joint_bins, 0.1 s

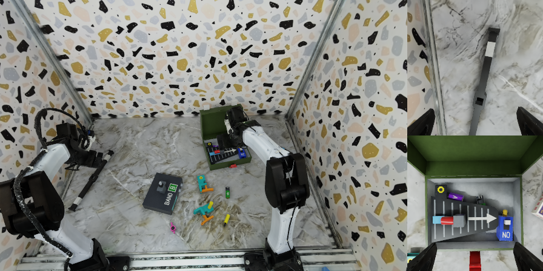R joints 15 112 90 -43 1 3, 458 -193 134, 44 8 -90, 19 -98 0, 92. L joints 17 100 74 -40 -3 25, 388 434 120, 38 15 -91, -8 -98 -19, 93. Camera -119 -55 884, 64 -2 -77, -3 -100 0

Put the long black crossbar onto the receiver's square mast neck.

128 128 128 128 128 128 255 130 141 144 112 128 135 255
